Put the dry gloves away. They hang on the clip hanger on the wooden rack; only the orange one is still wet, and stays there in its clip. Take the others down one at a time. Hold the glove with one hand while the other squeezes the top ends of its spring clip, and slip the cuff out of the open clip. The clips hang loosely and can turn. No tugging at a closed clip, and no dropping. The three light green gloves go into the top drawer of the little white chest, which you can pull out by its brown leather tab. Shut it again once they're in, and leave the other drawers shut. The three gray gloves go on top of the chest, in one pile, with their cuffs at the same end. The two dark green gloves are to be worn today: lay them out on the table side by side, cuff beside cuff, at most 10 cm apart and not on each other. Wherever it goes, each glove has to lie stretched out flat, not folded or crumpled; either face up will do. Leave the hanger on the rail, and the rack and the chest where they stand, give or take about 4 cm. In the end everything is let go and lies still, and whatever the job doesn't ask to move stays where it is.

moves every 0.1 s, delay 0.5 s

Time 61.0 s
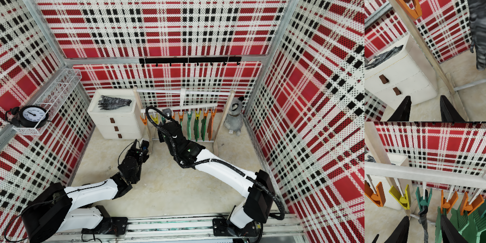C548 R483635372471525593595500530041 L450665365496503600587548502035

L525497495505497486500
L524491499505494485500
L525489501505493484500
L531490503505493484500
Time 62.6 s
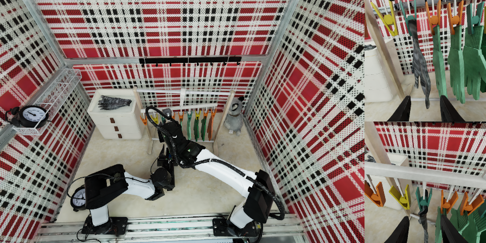C548 R483635372471525593595500530041 L485665360493492599599513508036

L500505501499497500500
L499505501
L500505501
L500504501
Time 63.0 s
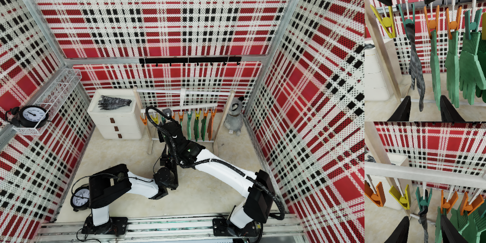C548 R483635372471525593595500530041 L488664361491492599599509510036

L500504501
L500503501
hold
hold
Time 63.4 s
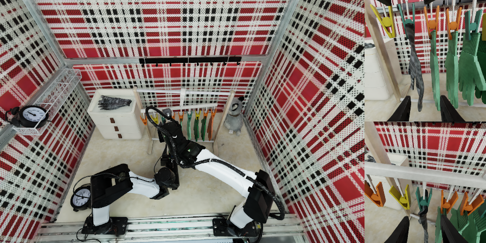C548 R483635372471525593595500530041 L487664361490492599599509511036

hold
hold
L498499510501497499500
L495500520501495498500
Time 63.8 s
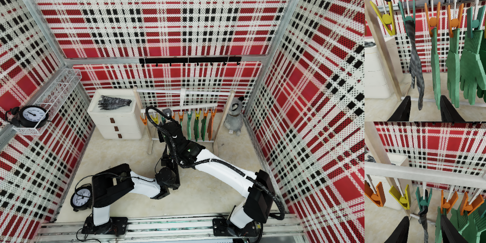C548 R483635372471525593595500530041 L487665361488493599599509512036

L492500527501493498500
L487500530501491498500
L487500529501492499500
L489501526501493499500
L488502523501494499500
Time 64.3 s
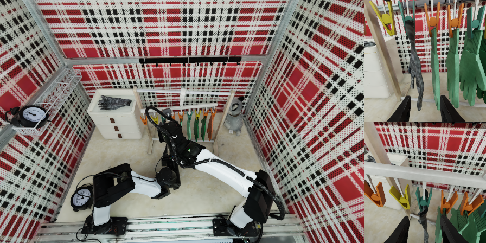C548 R483635372471525593595500530041 L488665362487492599599508514036

L487501521501494499500
L490501515500496500500
L491500513500496500500
L492500512500497500500
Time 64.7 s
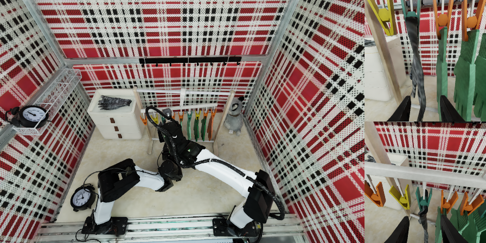C548 R483635372471525593595500530041 L485665371478491597597505523036

L492501513500496500500
L493503510
L493503509
L493503509500498501500
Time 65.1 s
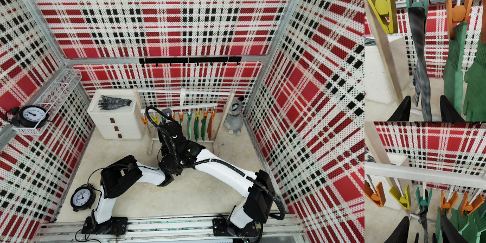C548 R483635372471525593595500530041 L482665376473491596596503528036

L492502510500497501500
L493502510
L495501508
L496501505
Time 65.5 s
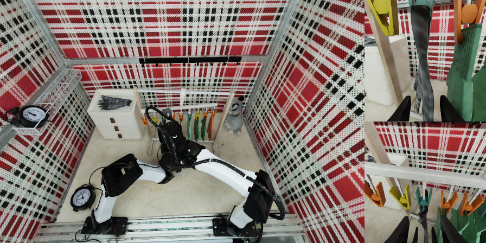C548 R483635372471525593595500530041 L481665379470490595595502530036

L497501504
L497501504
L497501504
L497501504
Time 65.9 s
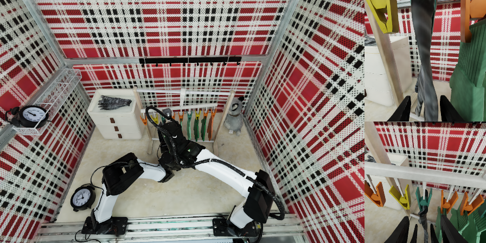C548 R483635372471525593595500530041 L479665381468490594595502532036

L498501503
L499501502
L501501501500501500464
L501501501500501500464
L501501501500501500485
L501501500500500500494
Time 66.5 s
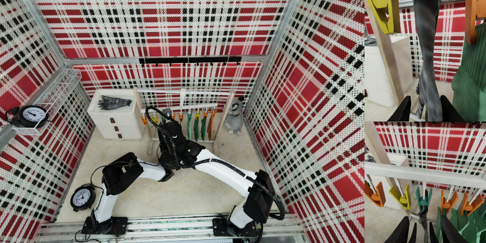C548 R483635372471525593595500530041 L478665382467490594594502533036

L501501500500500500494
L500501500500500500495
L500499500
L500497500
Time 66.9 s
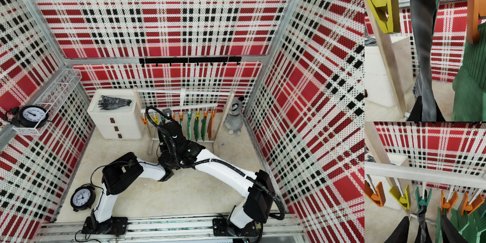C548 R483635372471525593595500530041 L478665382467490594594503533006

L500497500
L500497500
L500497500
L500497500
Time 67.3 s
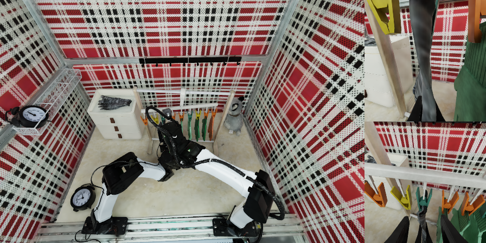C548 R483635372471525593595500530041 L479666382467490594594503533006

L500497499
L500497499
L500497499
L500497499
L499497499
L499497499
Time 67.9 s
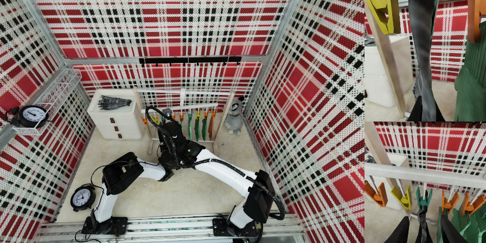C548 R483635372471525593595500530041 L479666382467490594594503533006

L499497499
L499497499
L499497499
L499498499
L499498499
L499498500
L499498500
L500498499
L499498500
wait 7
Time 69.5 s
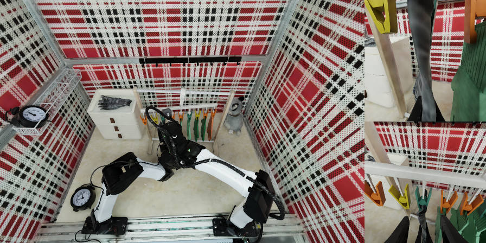C548 R483635372471525593595500530041 L479665382467490594594503533006

hold
hold
hold
R497500506
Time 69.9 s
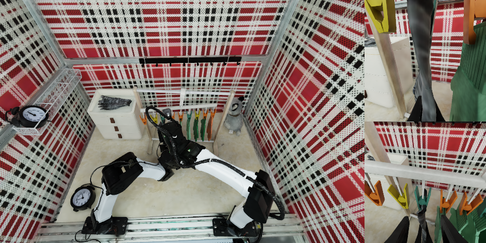C548 R483635372471525593595500530041 L479665382467490594594503533006

R494501512500502500500
R492502518
R491507521499503499500
R493510521499503498500
R496508521499503499500
R499506516499503499500
R500505514
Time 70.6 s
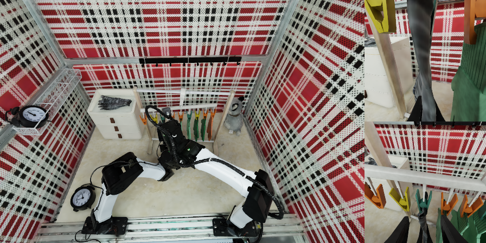C548 R482633373471523593595501530041 L479665382467490594594503533006

R500505513
R500507515499503499500
R499509515499503499500
R498510515499502499500
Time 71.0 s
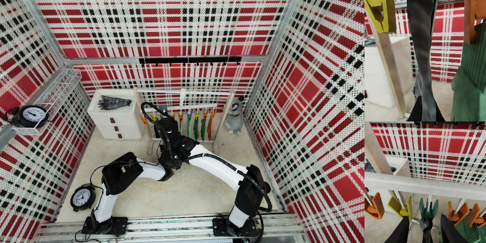C548 R479634378473524593596501528041 L479665382467490594594503533006

R499510514499502499500
R501507512
R500505509
R500504507
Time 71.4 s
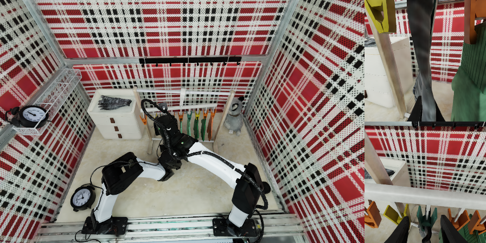C548 R479633381474523594596501527041 L479665382467490594594503533006

R500505507
R500506507499501499466
R500507507499501499466
R497507505499500499482
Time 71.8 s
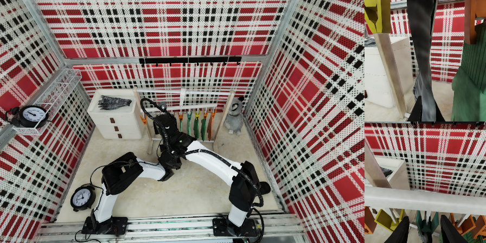C548 R479635383475524594597501526041 L479665382467490594594503533006

R493512499498498498489 L502500499
R493511498498498498489 L502500499
R494510498498497498489
R494510498498497498490
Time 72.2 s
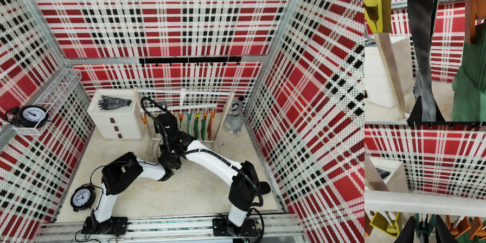C548 R481633385478522595598501522018 L478665382467490594594503533006

R494510497497497498490
R494510497497498498490
R494510497498498498490
R495510498498498498490
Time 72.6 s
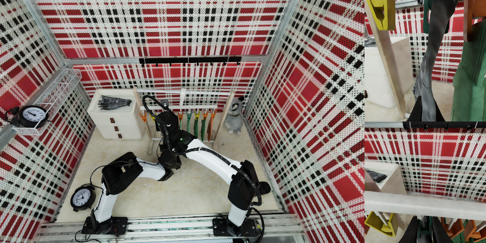C548 R481633386479522595598501521018 L478665382467490594594503533006

R495510498498498498490
R495510498498498498490
R495510498498498498490
R494509498498498498490 L500503500499500501495
R495510498498498498490 L500506500
R495509498498498498490 L500508500
R494509497498497498490 L500511500498500503495
R494509497498498498490 L500514500497500503495
R494509497498498498490 L500516500497500504495
R494509497498498498490 L500519500497500504495
R494509497498497498490 L500521500496500505495
R495509497498497498490 L500523500496500505495
R495509497498497498490 L500526500495500506495
R494509497498497498490 L500527500495500506495
R494509497498497498490 L500525500496500506495
R495509497498497498490 L500525500496500506495
R495509497498498498490 L500525500496500506495
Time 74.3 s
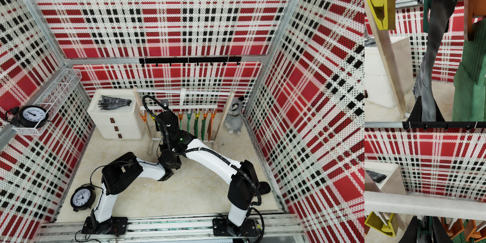C548 R481633386479522595598501521018 L478666382467491594594504533006

R495509497498498498490 L500523500496500505495
R495509497498497498490 L500519500497500504495
R495509497498497498490 L500516500497500504495
R495509497497498498490 L499516500497500504495
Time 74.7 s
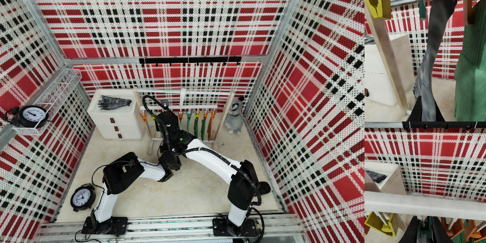C548 R481633386479522595598501521018 L478669382467492594594507533006

R495509497497498498490 L500516499497500504495
R495509497498498498490 L500516499497500504495
R495509497498497498490 L500513500498500503495
R495509497498497498490 L499508500
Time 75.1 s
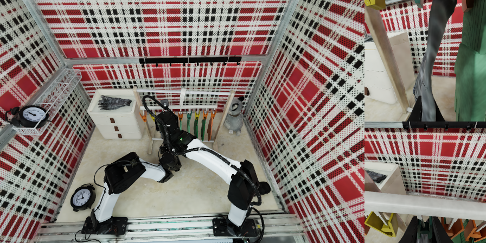C548 R481633386479522595598501521018 L478671382468492594594509533006

R495509497498497498490 L499503500
R495509497498497498490
R495509497498497498490
R495509497498498498490
R495509497498498498490 L502501495499501500495
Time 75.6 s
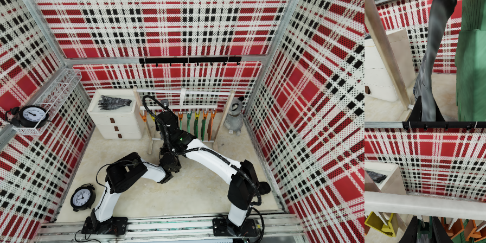C548 R481633386479522595598502521018 L478675382468493594594513533006

R495509497498497498490 L504505490498503502495
R495509497498497498524 L507504481498505503495
R495509497497497498524 L511500474498507503495
R499507499498500498516 L514493468499509502495
R512492504502505501500 L514485465500510500495
R517478506505507504500 L514481462499511502495
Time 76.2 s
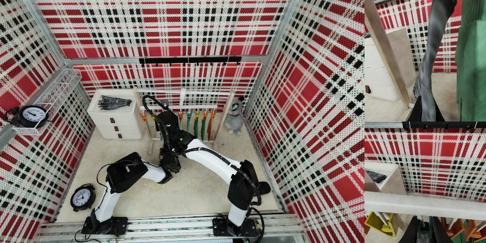C548 R481633386479522595598502521018 L478677381468494595593515532006

R516476505506507504500 L516482460497512505495
R514476504506506504500 L512485472497509505495
R514477493505503504500 L500488475496507504495
R513480482504500504500 L487491477495505503495
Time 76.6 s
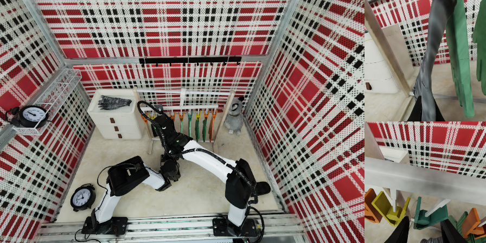C548 R475642383472530591595498530041 L482682372478497597595524522006

R510487476502498503500 L472487480496501497495
R506493478501497501500 L466480486498497491495
R500499478500496500500 L461478491500494487495
R496504484499496499500 L469484495500494490495
